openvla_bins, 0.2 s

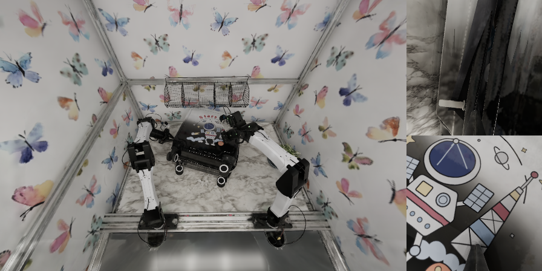R 127 3 840, -30 10 95, 86 -40 32, 0. L -200 27 953, 78 30 55, 63 -46 -63, 0. Camera 897, 0 -63 -78

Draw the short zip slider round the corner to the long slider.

128 128 128 128 128 128 0 130 127 134 129 130 123 0
